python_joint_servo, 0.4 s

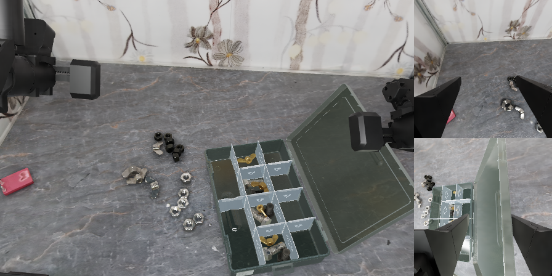R joints -5 76 72 -59 -21 -10, 314 -269 205, 45 32 -83, 24 -94 -24, 56. L joints -1 70 75 -45 -1 2, 353 304 289, 77 1 -64, -1 -100 -3, 83. Camera -120 2 701, 64 5 -76, 8 -100 0
right.servo_j([-0.092, 1.335, 1.253, -1.024, -0.369, -0.182])
right.gripper.move(0.056)
left.servo_j([-0.011, 1.218, 1.309, -0.779, -0.016, 0.028])
left.gripper.move(0.083)

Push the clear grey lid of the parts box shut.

right.servo_j([-0.009, 1.311, 1.284, -1.047, -0.333, -0.101])
